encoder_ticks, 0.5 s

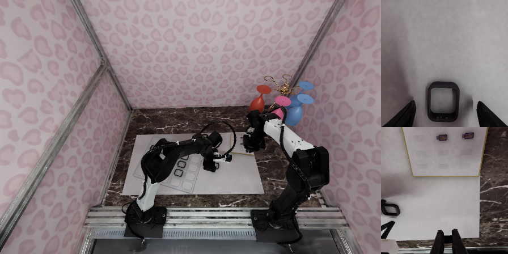R joints 12 100 82 -72 -5 20, 308 -220 120, -4 9 -100, -14 -99 -8, 12. L joints -46 120 84 -42 16 51, 266 -40 23, -8 -32 -94, -99 15 3, 75. Camera -117 36 887, 60 6 -79, 4 -100 -5
2189,3191,2983,1228,1989,2279,12,1524,3417,3002,1571,2225,2625,75

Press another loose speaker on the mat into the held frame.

2189,3191,2983,1228,1989,2279,0,1502,3257,2775,1850,2165,2377,76
